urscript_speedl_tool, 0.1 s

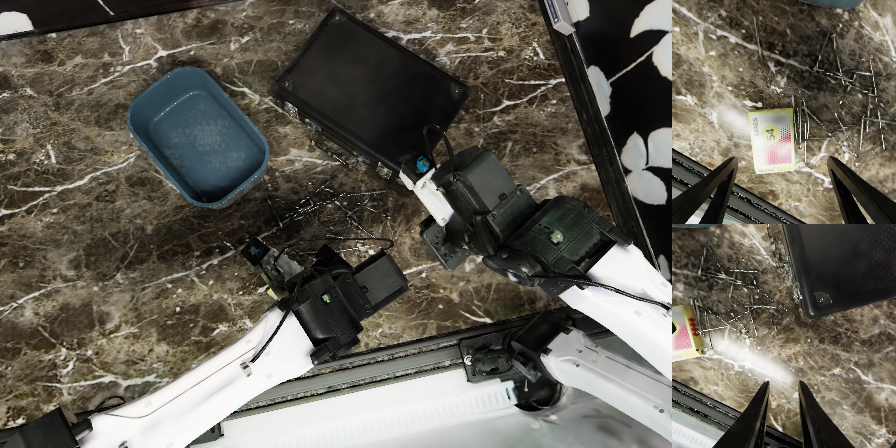R 150 616 124, -22 94 27, 76 -1 65, 30. L -42 666 31, -19 95 24, 65 -6 75, 92. Camera 747, 1 98 19, 100 -1 0

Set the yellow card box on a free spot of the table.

speedl(in_tool([-0.009, -0.002, 0.009, 0.01, -0.06, 0.01]), a=5) # right
rq_move(172) # right
speedl(in_tool([-0.025, 0.005, 0.004, 0.10, -0.04, -0.06]), a=5) # left
rq_move(0) # left
